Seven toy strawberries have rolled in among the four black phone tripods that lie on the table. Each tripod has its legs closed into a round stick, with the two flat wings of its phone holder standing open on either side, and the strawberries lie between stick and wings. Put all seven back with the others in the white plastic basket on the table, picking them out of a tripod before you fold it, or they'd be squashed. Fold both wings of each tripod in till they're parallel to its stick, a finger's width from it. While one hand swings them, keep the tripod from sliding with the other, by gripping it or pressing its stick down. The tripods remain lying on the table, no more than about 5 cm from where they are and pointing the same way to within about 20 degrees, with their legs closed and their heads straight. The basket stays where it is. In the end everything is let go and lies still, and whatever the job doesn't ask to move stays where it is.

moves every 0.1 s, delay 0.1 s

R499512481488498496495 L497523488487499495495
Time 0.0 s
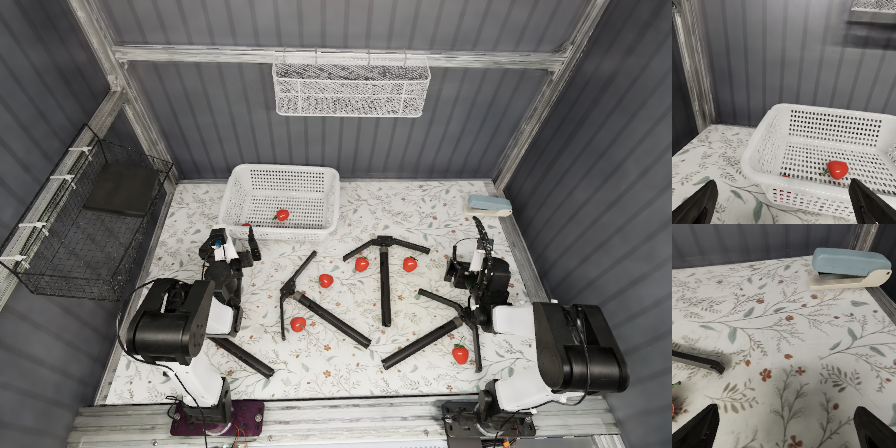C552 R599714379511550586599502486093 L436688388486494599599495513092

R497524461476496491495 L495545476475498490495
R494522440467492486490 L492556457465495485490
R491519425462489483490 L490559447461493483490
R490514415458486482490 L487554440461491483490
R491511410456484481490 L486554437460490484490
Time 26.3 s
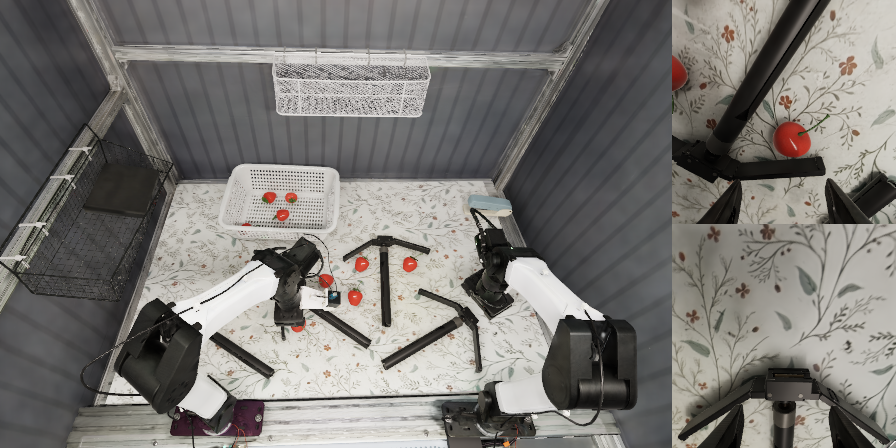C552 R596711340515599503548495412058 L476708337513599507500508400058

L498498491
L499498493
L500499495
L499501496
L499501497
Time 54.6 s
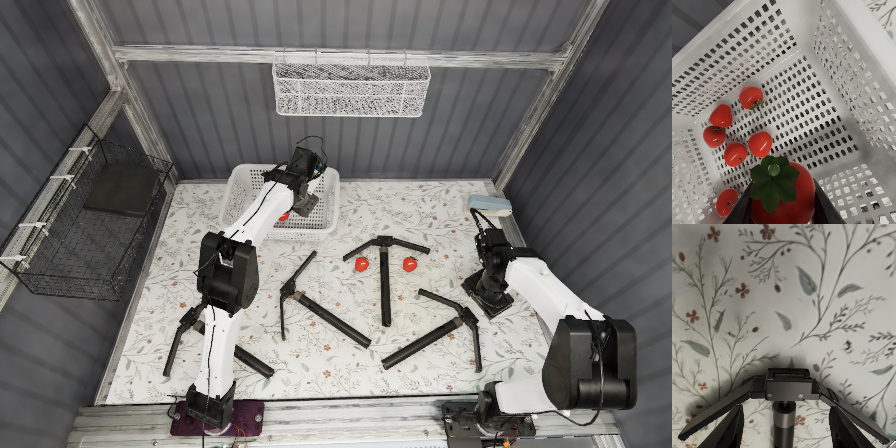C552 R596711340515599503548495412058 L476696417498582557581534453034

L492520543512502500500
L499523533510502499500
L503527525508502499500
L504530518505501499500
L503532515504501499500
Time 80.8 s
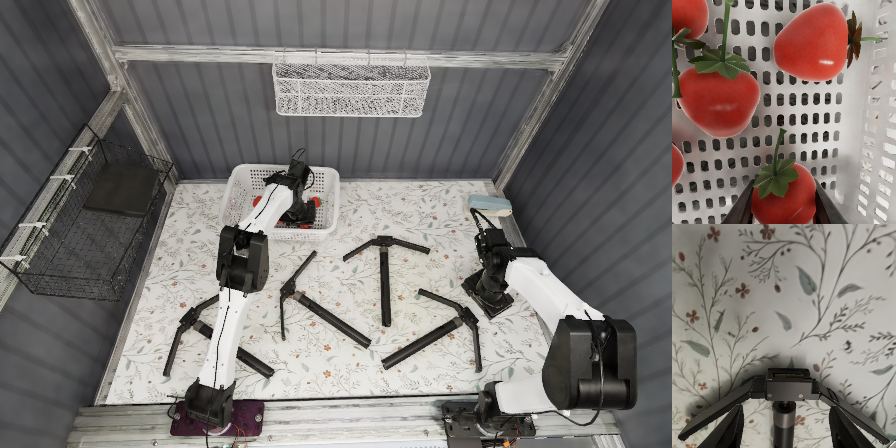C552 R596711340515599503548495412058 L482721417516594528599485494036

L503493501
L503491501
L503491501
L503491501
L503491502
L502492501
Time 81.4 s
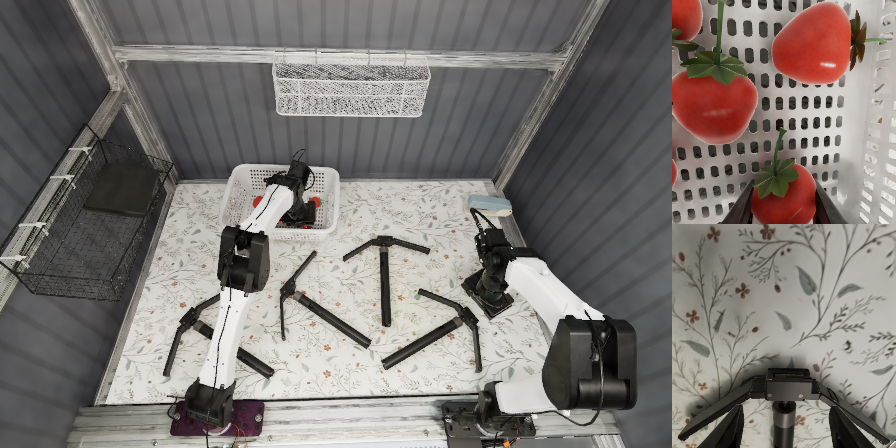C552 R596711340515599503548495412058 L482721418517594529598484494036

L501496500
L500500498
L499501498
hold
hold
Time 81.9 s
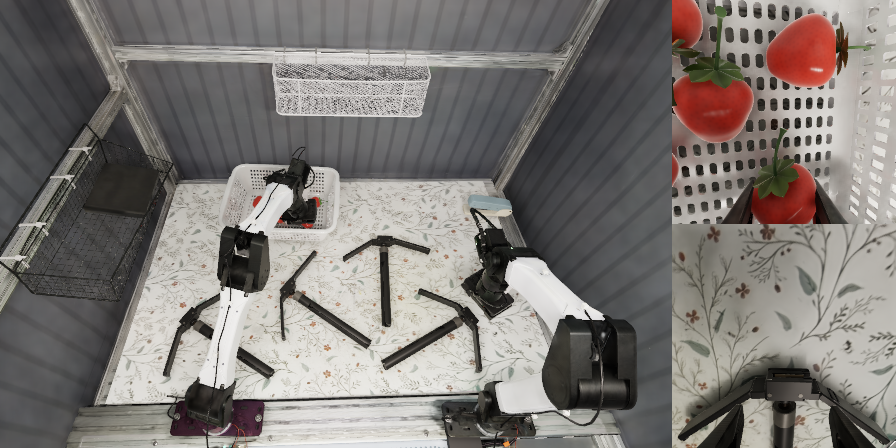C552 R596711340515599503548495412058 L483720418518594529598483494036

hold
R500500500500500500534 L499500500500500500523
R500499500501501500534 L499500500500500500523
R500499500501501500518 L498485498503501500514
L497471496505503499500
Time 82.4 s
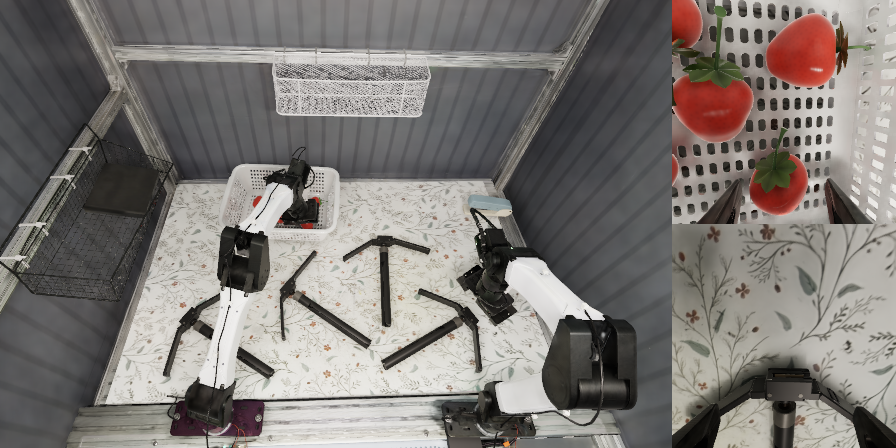C552 R596711340515599503548495412091 L483720418518594528598483494058

L494445493509505499500
L493416496516507498500
L495396493521509498500
L498393488522511499500
L511416471519515501500
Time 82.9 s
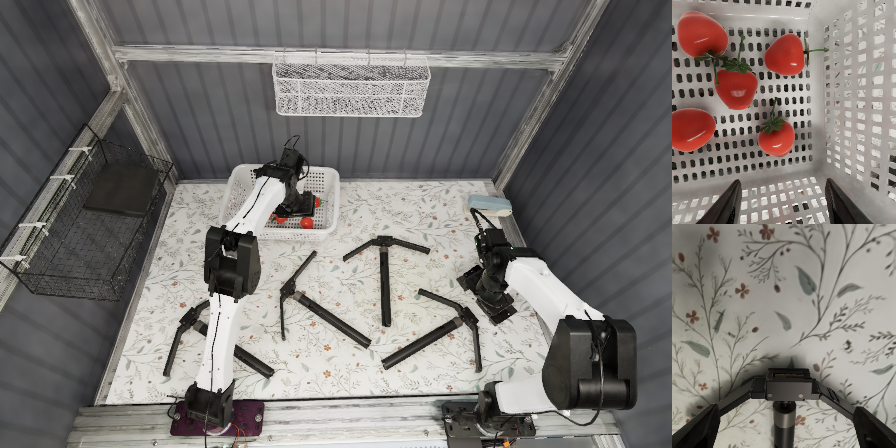C552 R596711340515599503548495412091 L480701414521591536598482488058

L524441455516518504500
L535474439509519506500
L547488436508521507500
L548499439508520507500
L543505442507518507500
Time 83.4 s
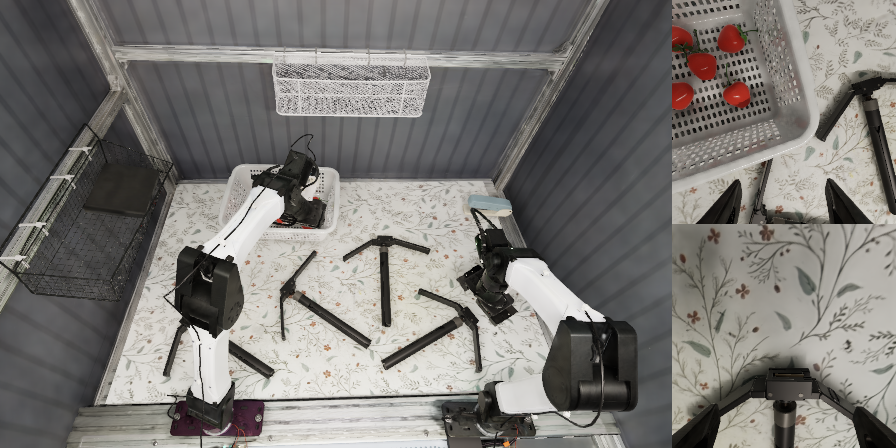C552 R596711340515599503547496412091 L490686390527588539593487465058

L541508444507516506500
L541509446507516505500
L542509445507516505500
L542509445506515504500
L542510444506515503500
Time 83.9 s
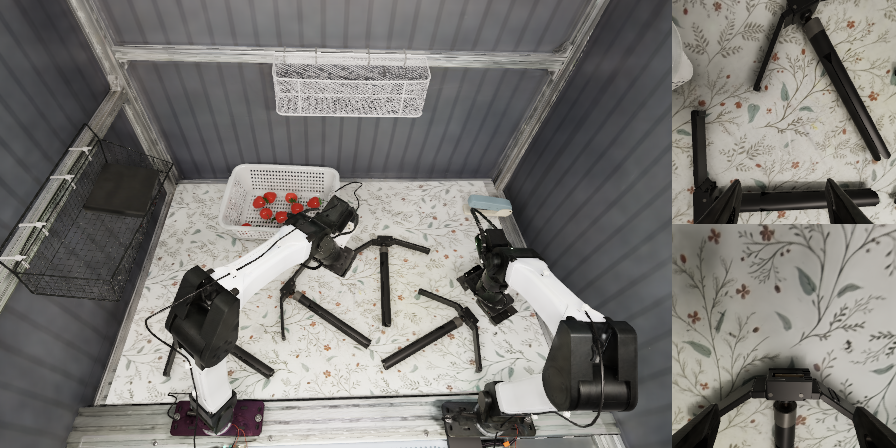C552 R596711340515599504547496412091 L507695362528591530581495442058

L541511444505514502500
L541512443505514502500
L542512444505514501500
L542514444504515501500
L541517444503514501500
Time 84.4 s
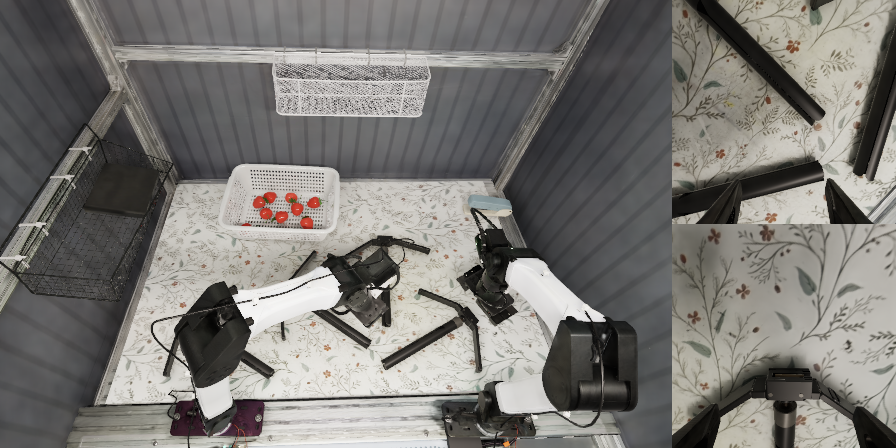C552 R596711340515599504547496412091 L524702334530593523564499423058

L536520451503513502500
L531523456502511503500
L523517469502508502500
L519511478503506500500
L514502491504503499500
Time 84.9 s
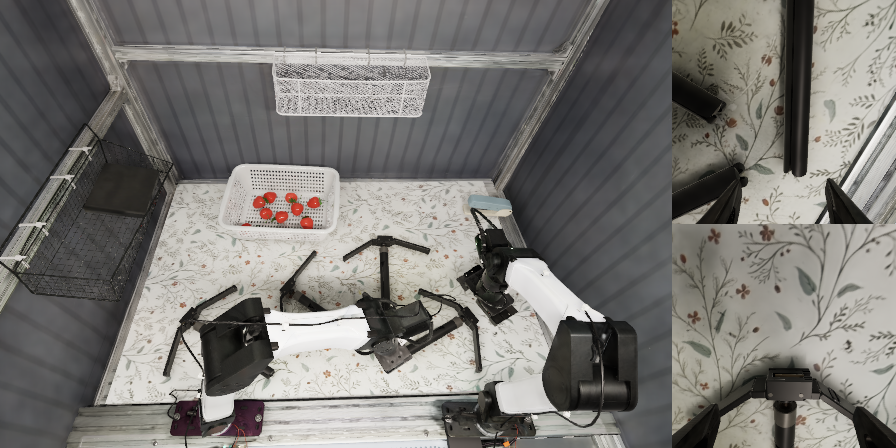C552 R596711340515599504547496412091 L535711313530594516548500412058

L511498500504501498500
L509497504504499498500
L508496505503499498500
L507497504503499498500
L507497504503499498500
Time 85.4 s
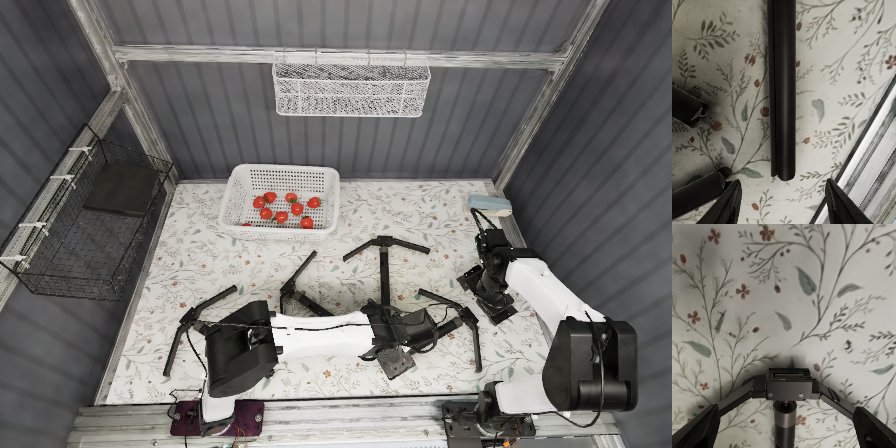C552 R596711340515599504547496412091 L536711311530594516546500411058

L505497503503500498500
L504498502
L503499500
hold
hold
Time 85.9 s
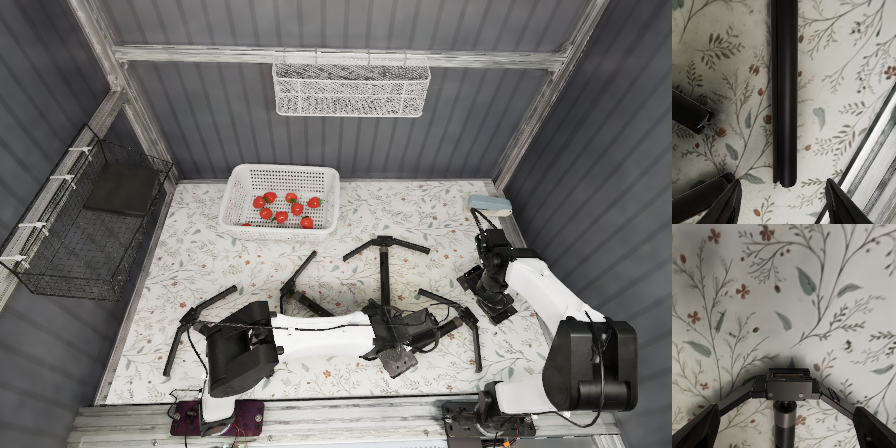C552 R596711340515599504547496412091 L538711312532593519546502411058

hold
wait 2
R501511506502499500500 L505510502500500499495
R502522511504499500500 L511520504501500497495
R502530510 L510529504501500498494
R502532509501499500500 L505533503
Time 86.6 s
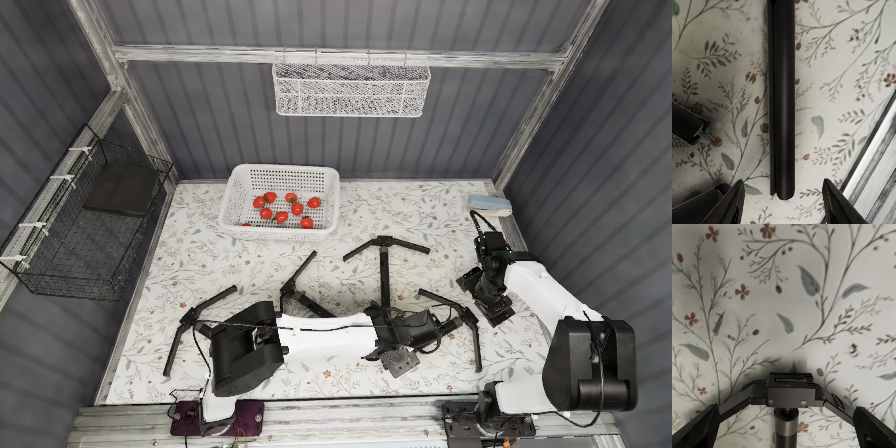C552 R596714341515599505547498412092 L541713313534592519546502411053

R503529507 L499532502499500501500
R503525505499499500500 L497529501
R502520502 L496523501499500502500
R502517500498499500500 L493519499499500503500
R501512500 L493514499
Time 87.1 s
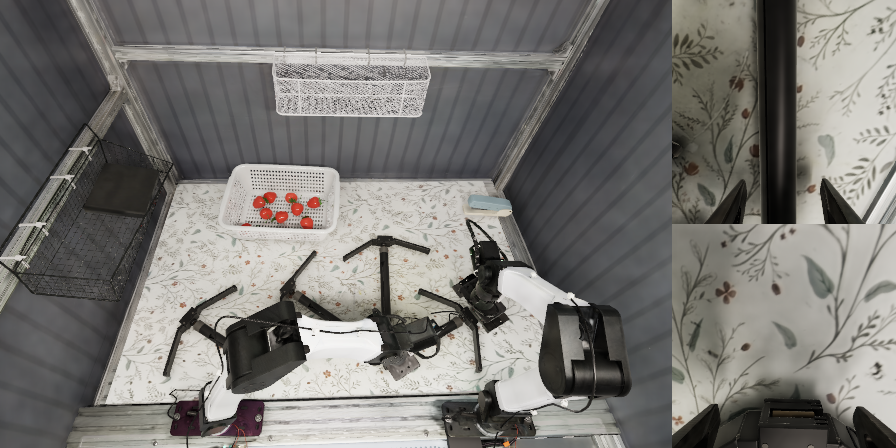C552 R596723341515599505547497412092 L543723313534592519546502411051

R501508501 L492511499
R501506501 L491509500
R501505500 L491508500
R501505499 L491508500
R501505499 L492507499
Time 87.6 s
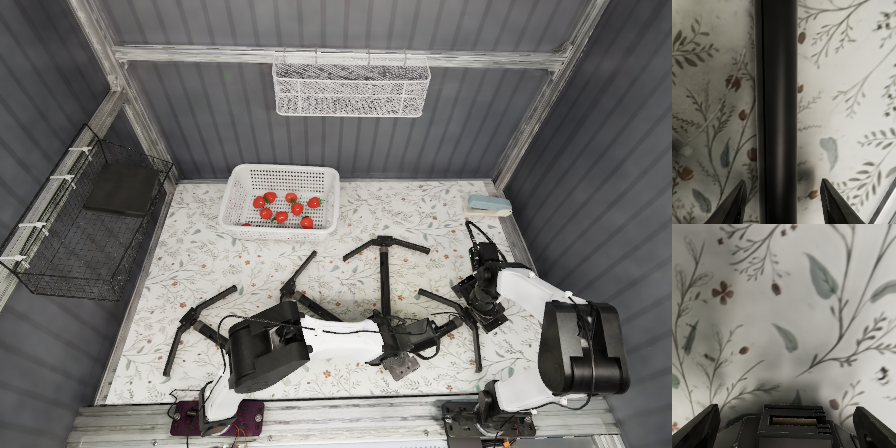C552 R596725341515599505547497412092 L542724313533592519546502411051

R501504499 L495505499
R501503500 L497503499
hold
hold
hold
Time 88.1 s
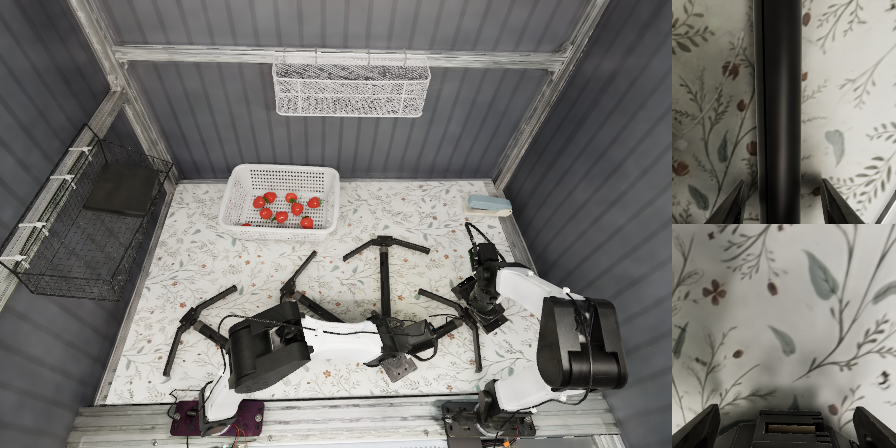C552 R597726341515599503548496412092 L541726313531593519546502411051

hold
L500500500500500500466
L500500500500500500466
L500500500500500500483
L500500499499500500491
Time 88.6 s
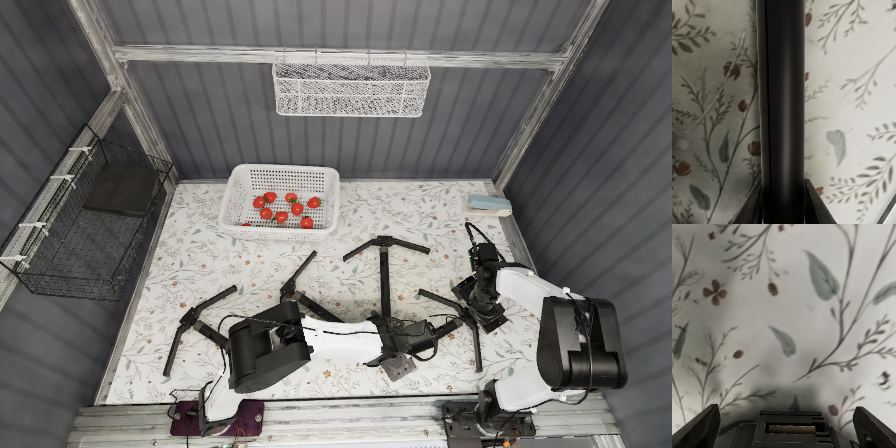C552 R597726341515599503548496412092 L541726313531593519546503411026

R491499495500502500500 L500500499499500500491
R483499490500504500500 L500500499499500500491
R476499484500504500500
R472499480500504500500
R471497479500504501500
R468498477499504502500
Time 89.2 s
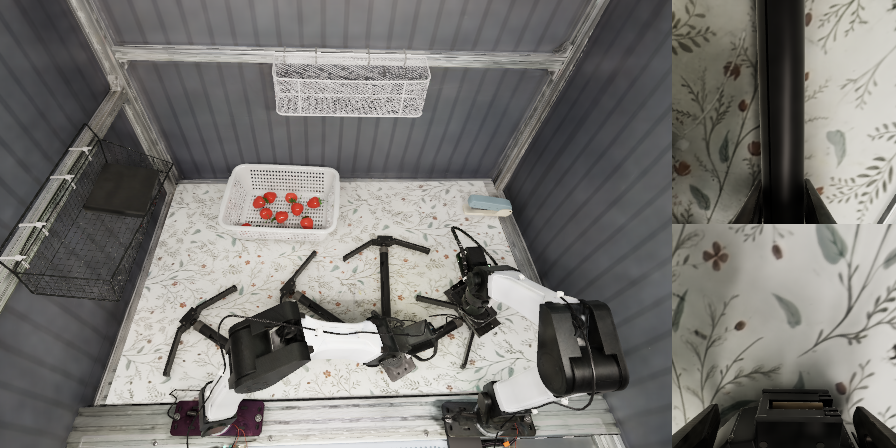C552 R589726338517598505548496412092 L541726313531593519546503411026

R472499478498502502500
R476499480498501502500
R485498485
R492498489
R496497491
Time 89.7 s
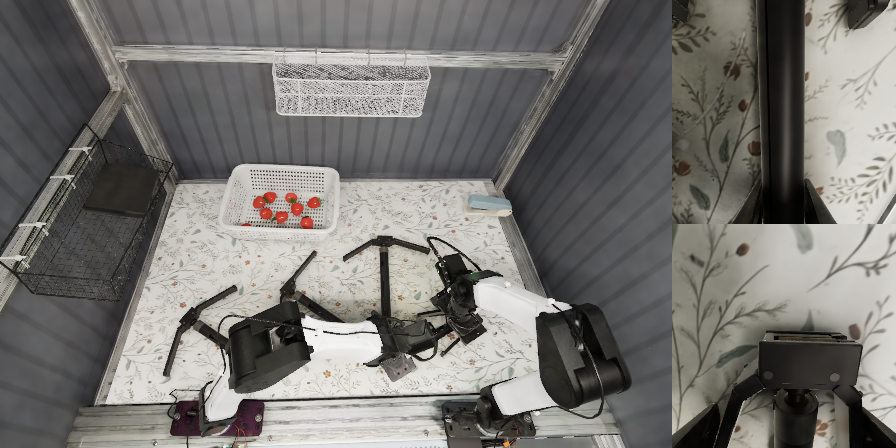C552 R582727334517599504549495413092 L541726313531593519546503411026

R497497492
R497497492
R498497492
R498498493
R499499495
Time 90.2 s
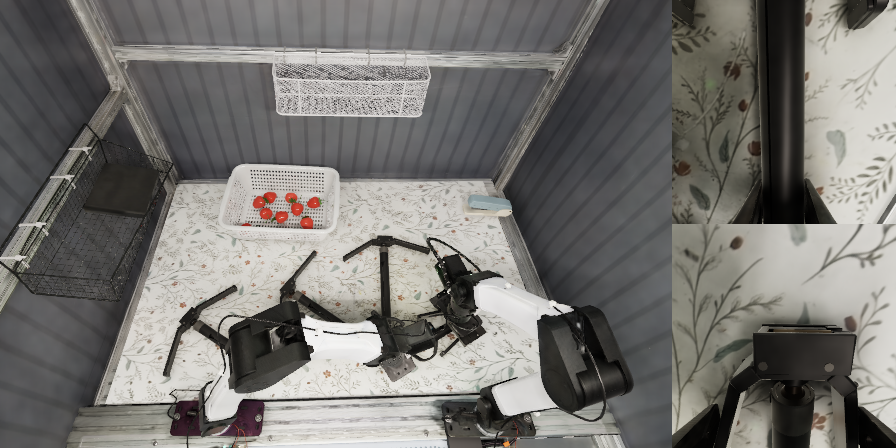C552 R581726333516599504548496412092 L541726313531593519546503411026

R499500497
hold
hold
hold
R500500500500499500472
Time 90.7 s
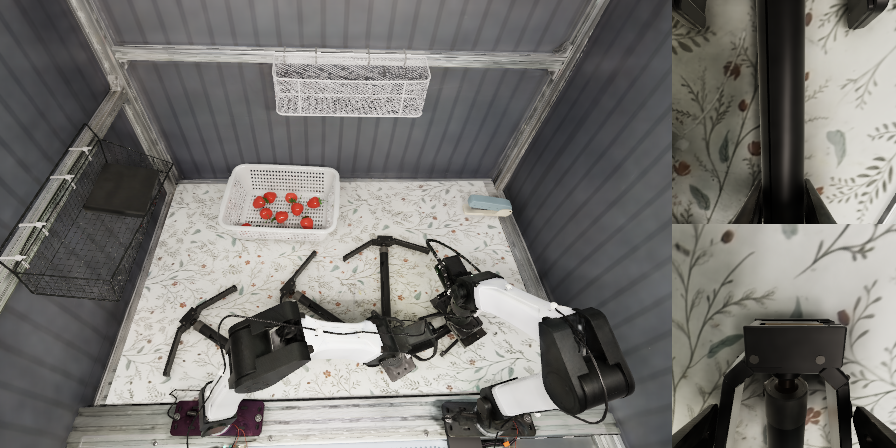C552 R581726332516599503547495412092 L541726313531593519546502411026

R500500500500499500472
R502500501500500499485
R502499502
R502499502
R502499502
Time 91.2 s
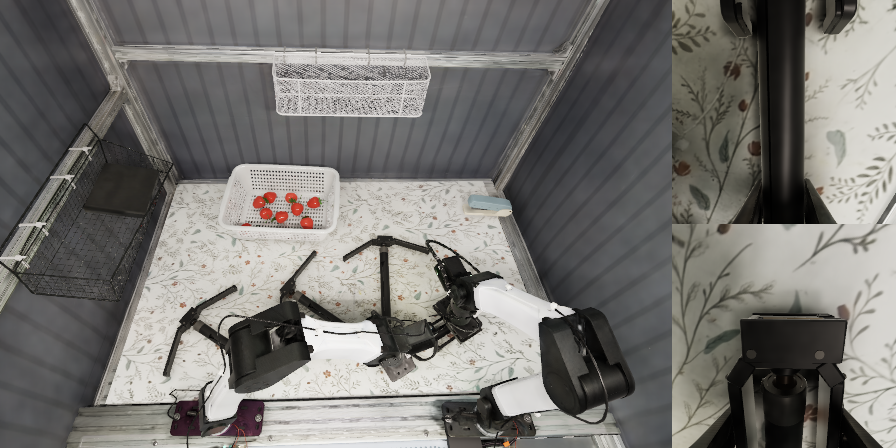C552 R580726332515599502547495412064 L541726313531593519546502411026

R502499502
R502499502
R502499502
R502499502
R502499502
R502499502
R502499502
R502499502
R501500502
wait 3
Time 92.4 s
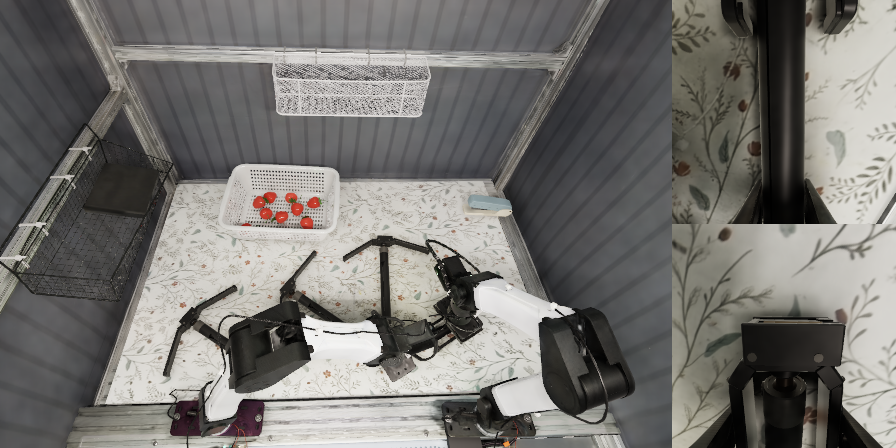C552 R581726332516599503547495412064 L541726313531593519546502411026

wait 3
R498500501
R497500500
R497501500
R498501500
R498501500
R498500500
R497500500500499502528 L500500500500500500524
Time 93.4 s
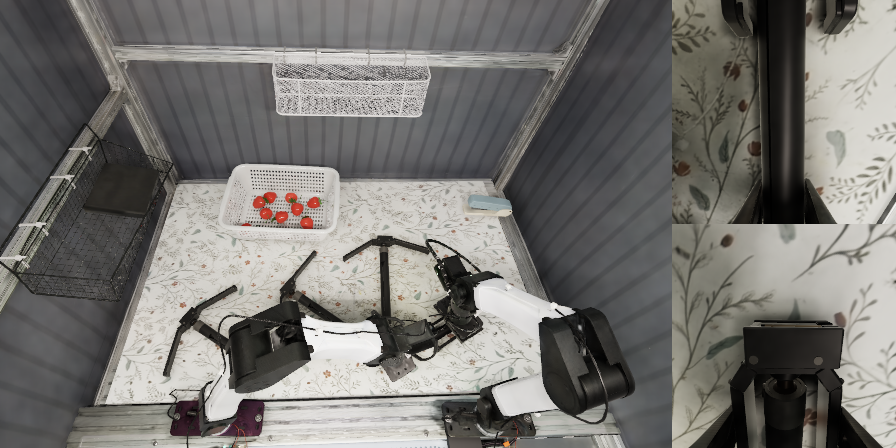C552 R581726332517598503547495412064 L541726313531593519546502411026

R498500500500500502528 L500500500500500500524
R499487493498497500515 L493488501502492501516
R500473487495493499500 L487476503504483502500
R492456503499486499500 L488458508507472499500
R484445519503479500500 L492440516511464494500
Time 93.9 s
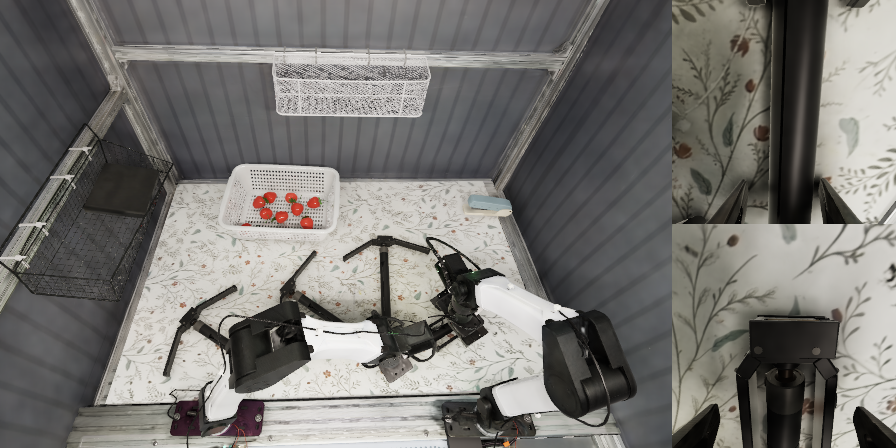C552 R580719333516599503551494414092 L536725313523595521556505417049

R473456542507473499500 L501439527514460487500
R467471556508470498500 L502448537516457484500
R465490562506469496500 L498468544516456483500
R465499566506469495500 L496479547516456483500
R465499569508469494500 L497484549516459482500
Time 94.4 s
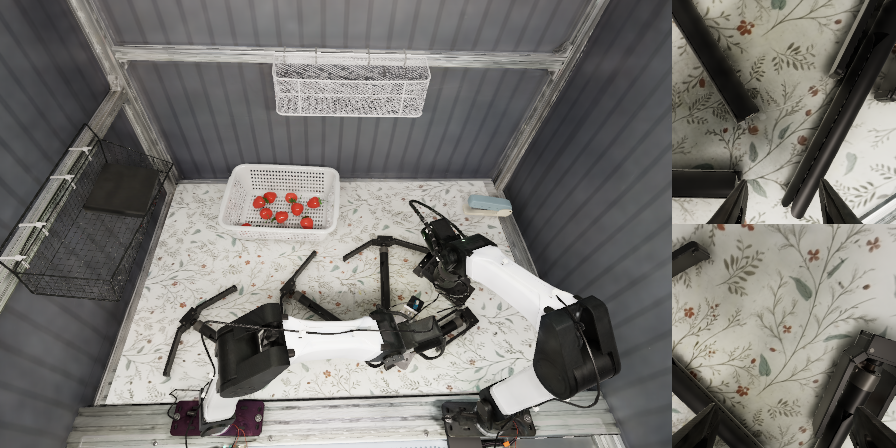C552 R570708353512598517574502433092 L538712321521589541585505447049

R464498571510469494500 L498487551516461481500
R463500572511469493500 L498492545515467483500
R464502571511469492500 L498495538513472485500
R465505570510471491500 L498497529511479489500
R466506568510472490500 L497498522509485492500
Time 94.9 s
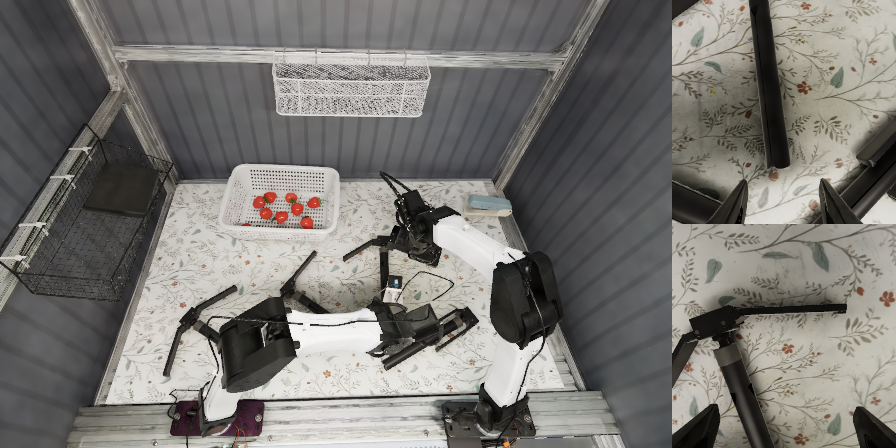C552 R555710385508595530595502468092 L539710336515579560599492486049

R470505560510476491500 L497498516507490495500
R473505552509479491500 L497497512506493497500
R479503540507485493500 L497498509506495498500
R483502533507489495500 L497498508505496499500
R491502518504493496500 L497498508505496499500
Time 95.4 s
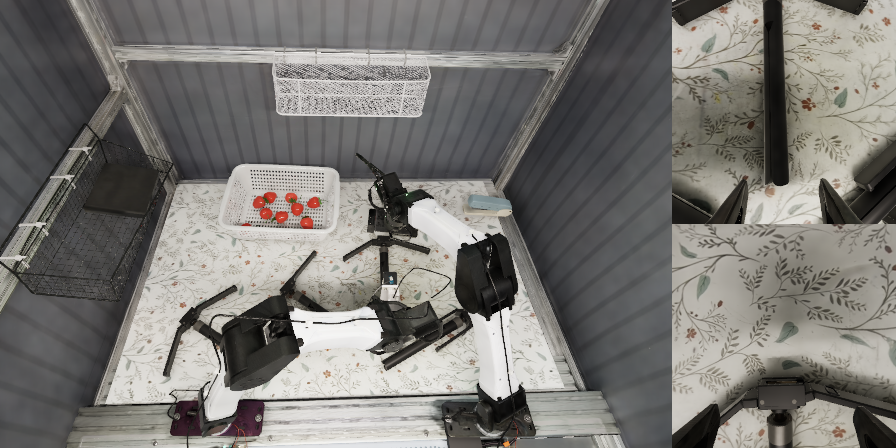C552 R546712406506591541600498491092 L539710338514577562599489491049

R496502509503496497500 L496499507505497499500
R498502505502498498500 L496499506504497500500
R498502504 L497500504503498500500
R498502504 L499498503
R498501504 L500499502
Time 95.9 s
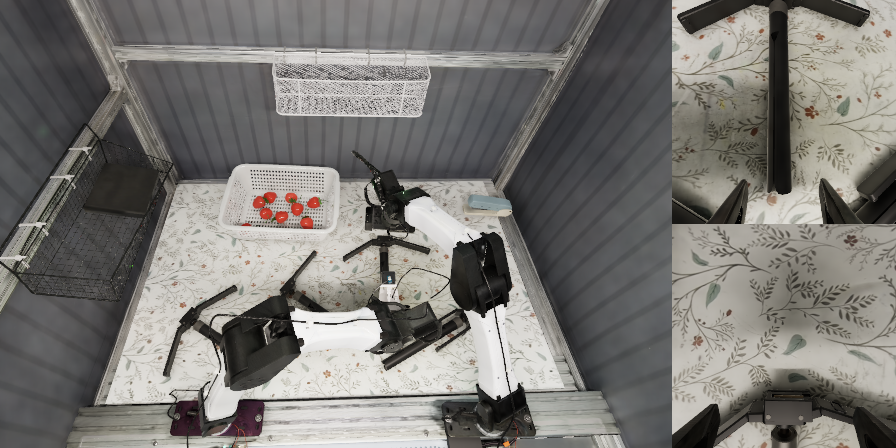C552 R545713408506591542600497493092 L538710340513574566599489494049

R498501504
R498501504
R498500503
R499499502
hold
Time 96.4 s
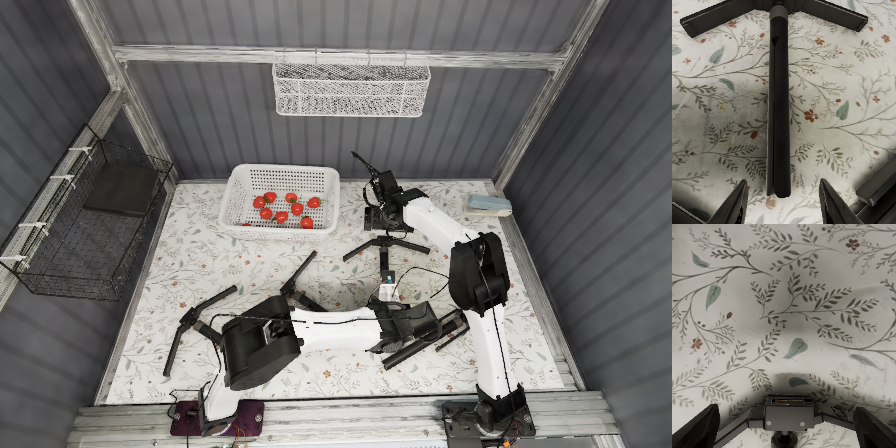C552 R545713409507590543600496494092 L539710340513574566599488494049

hold
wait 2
R500509505501500501500 L504510504500501499500
R499518511 L508520509500502497500
R500527512 L508529512
R502532510 L507532512500502499500
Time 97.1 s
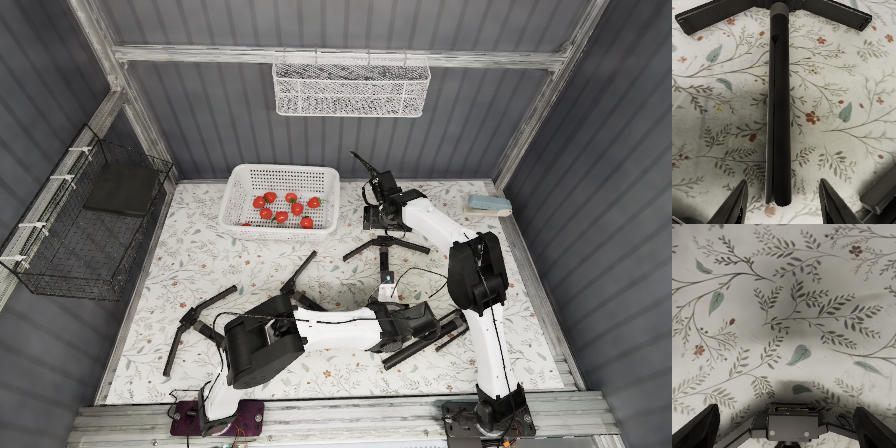C552 R544715411506589545600496494092 L539713342513573567599488495049

R503527506 L508526508
R503522504 L509520506499502498500
R504520501499500500500 L507514504
R506520499 L505512503499502499500
R507518497497501499500 L504507500
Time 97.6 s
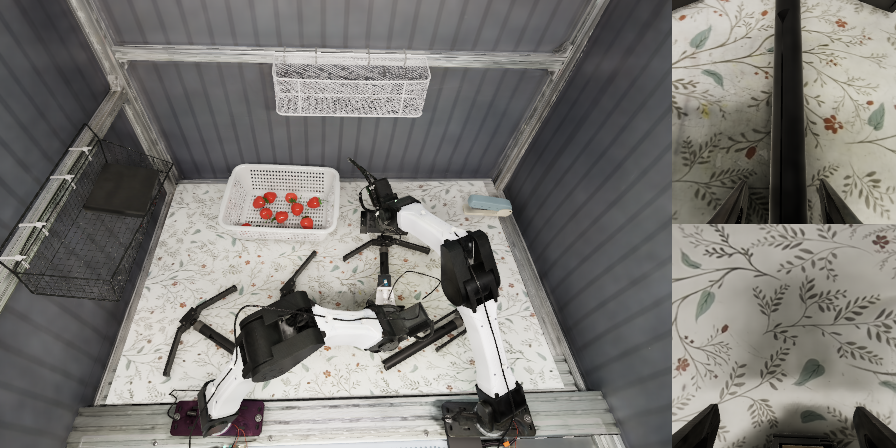C552 R543723414506589546600496495092 L538724346511573567599489496049

R507514496497501500500 L505504499
R507510496497501500500 L505502498
R507509496 L505502498
R507510496497501500500 L504502498
R507510496497501500500 L504502498
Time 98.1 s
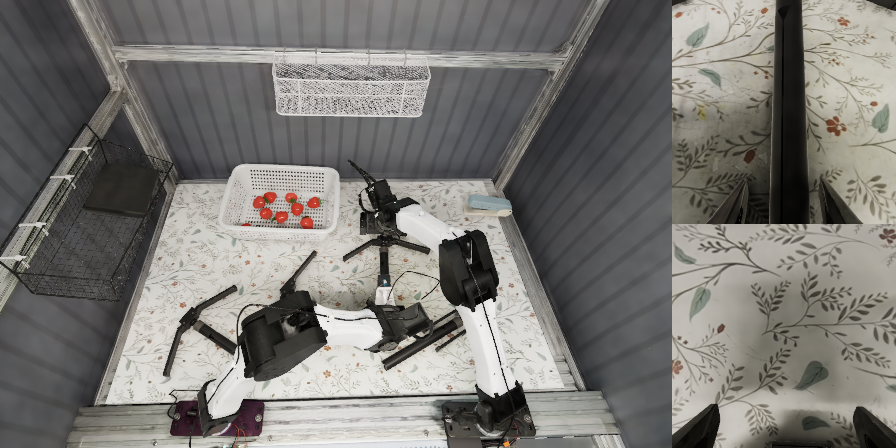C552 R543724414506589546600496495092 L539725346511573567599489495049

R506509496497501500500 L504501498
R504507496 L503501498
R501504497 L502500499
R499502498 L502500500
hold
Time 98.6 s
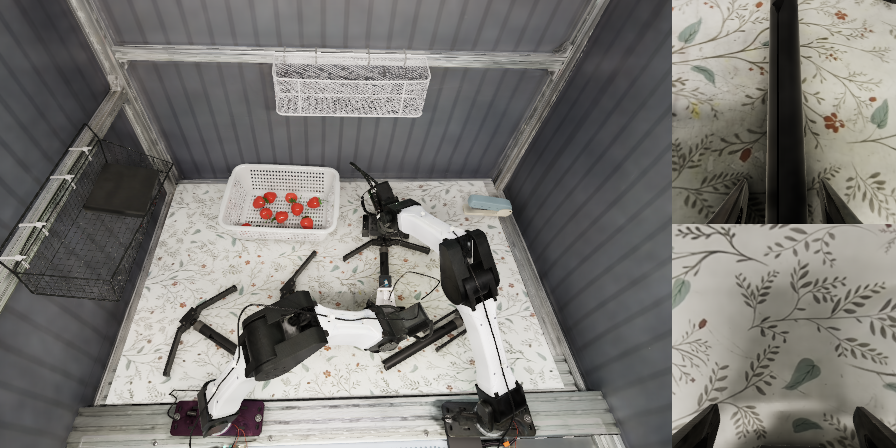C552 R545727413507590543600496494092 L539725346513574566599489494049

hold
hold
hold
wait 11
L501498500500500500468
L501498500500500500468
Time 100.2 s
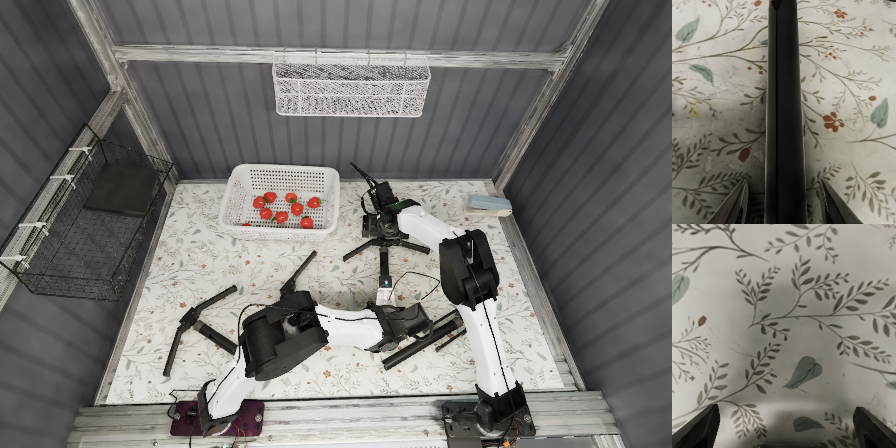C552 R545727412506590543600496494092 L539725346513574566599489494034

L500499500500500500483
L499500500500500500491
R500500487495500500500 L499500500500500500491
R500502474489500500500 L499500500500500500491
R499501466486500501500
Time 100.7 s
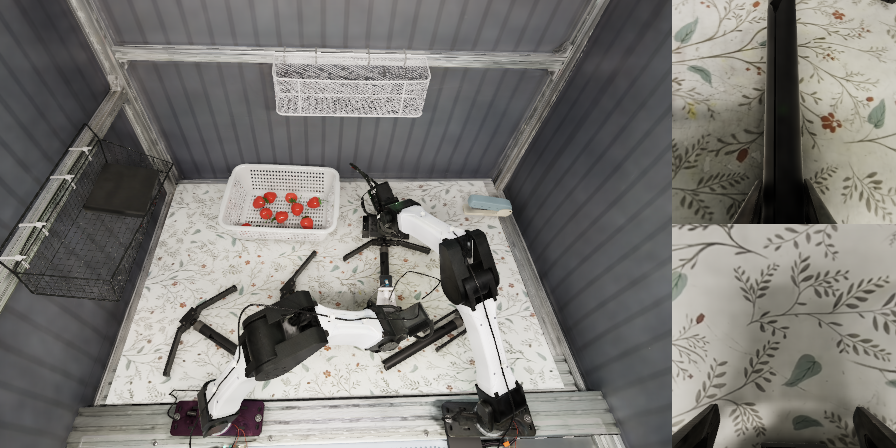C552 R545728410507592540600495495092 L540725346513574566599488494026

R499498462485501501500
R498495458484501502500
R497493453483500502500
R496493448482499501500
R496492446482499501500
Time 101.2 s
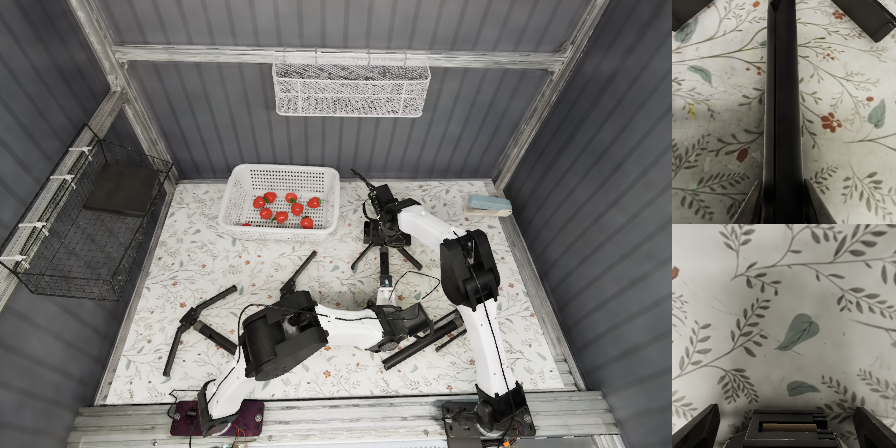C552 R545729402506596528600495493092 L540725346513574566599488493026

R496492452484499501500
R496491460487499501500
R498490470491499501500
R498490476493499501500
R499490480495499501500
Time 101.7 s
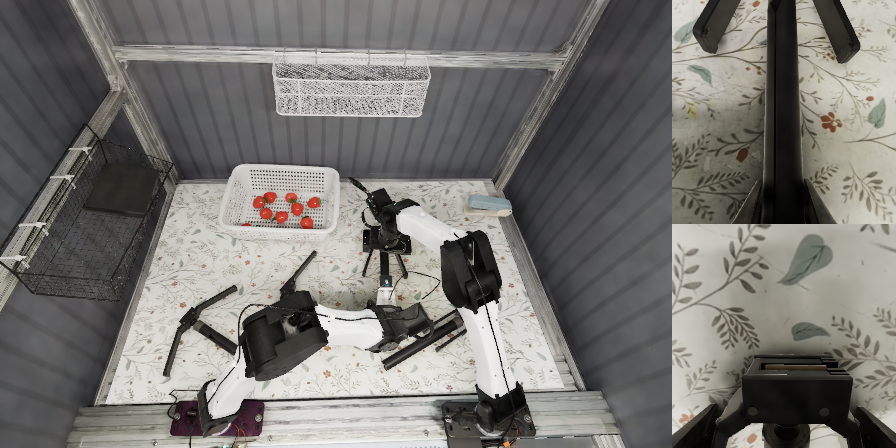C552 R544729393506598517600495494092 L540725345513574566599488493026

R499489483496499500500
R499489483497499500500
R499489484497498500500
R499489488
R499491496
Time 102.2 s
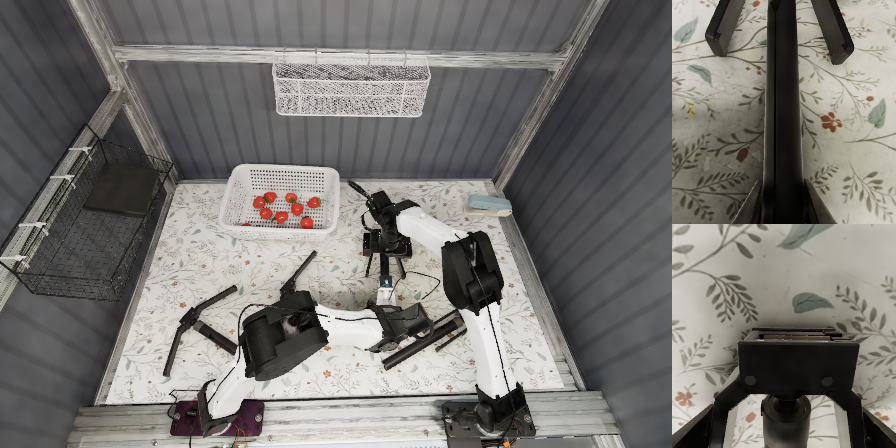C552 R544728389506599513600495495092 L540725345513574566599488493026

R500494502
R500497504
R500499504
R500500504
R500500504
R500500504
R501500503
R501500503
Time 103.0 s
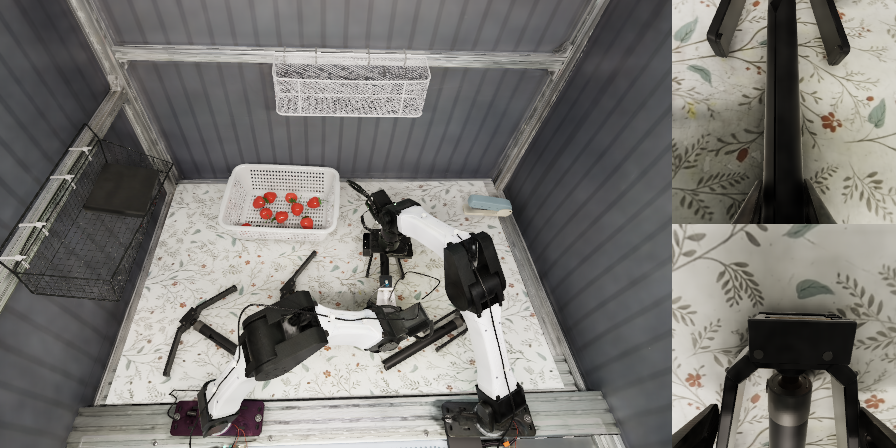C552 R544726388505599513600496495092 L540725345513574566599488493026

R501500502
hold
R500500501500500500472
R500500501500500500472
R500500502501500500485
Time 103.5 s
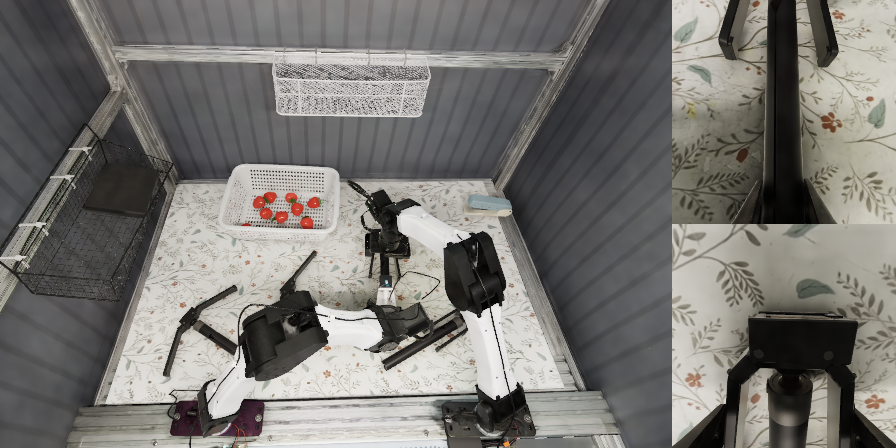C552 R544726387505599512600496496065 L540725346513574566599488493026

R499500503
R499500503
R500499503
R500500503
R500500502
R499500502
R499500502
hold
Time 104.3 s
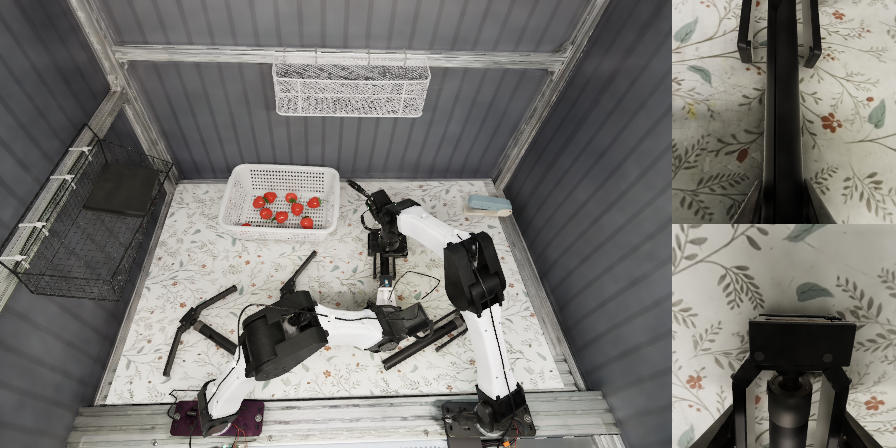C552 R544726388505599514600496495065 L540725346513574566599488494026

hold
hold
R500500499499500500520 L500500499500500501540
R500500499499500500520 L500499499500500501540
R501500498498500500511 L493490492496497502540
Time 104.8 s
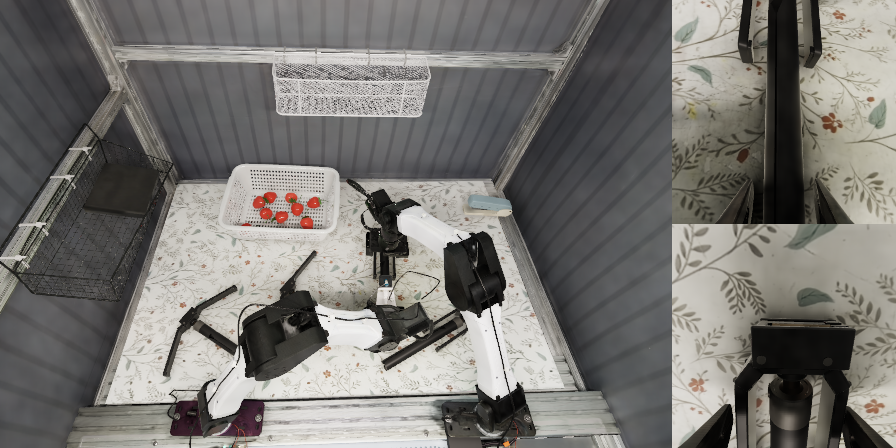C552 R544726389505599515600496495084 L539725346513574566599489494064

R501500497 L487481484493495503528
R500500497 L478464481489490500519
R499500498 L474450481485487496506
L463450494483482491500
L451459505482478489500
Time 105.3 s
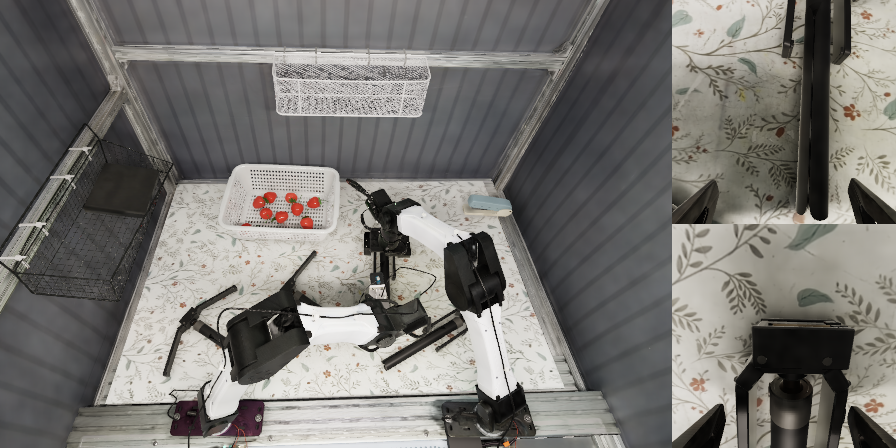C552 R543725389505599515600496495084 L532716342506581559599490503091

R500502498 L436477514480476492500
R500503498 L430492513479476495500
R501491492498497500500 L429501510478477498500
R501479487498493500500 L432502509479478498500
R496461478500486501500 L433501510481477498500
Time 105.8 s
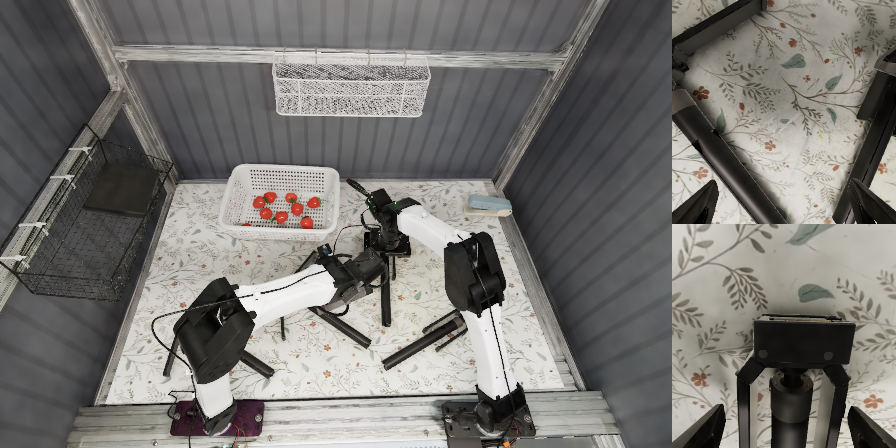C552 R544725388505599512600496497084 L505706353497591542591486539091

R490444471503481503500 L433500511482477498500
R481446456506474505500 L435501511484477499500
R473460442507469506500 L439502513485477500500
R471482431505466504500 L450503514488480500500
R469494432506466504500 L459505516490483500500
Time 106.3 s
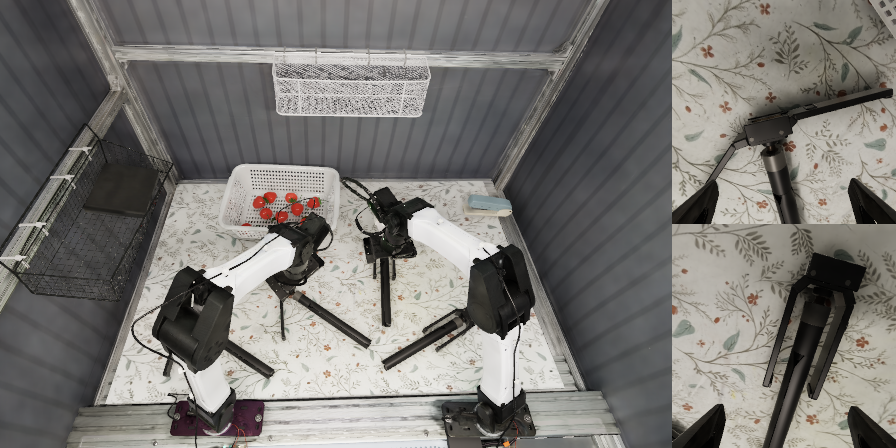C552 R539708370496599516596499527084 L473706364485597521570496572091

R469498436508467505500 L471509512491487501500
R470498437509468506500 L479510509493490500500
R470499440510469507500 L492506505495495500500
R469501442511471507500 L499503502497497499500
R473507450510475506500 L504501501497499499500
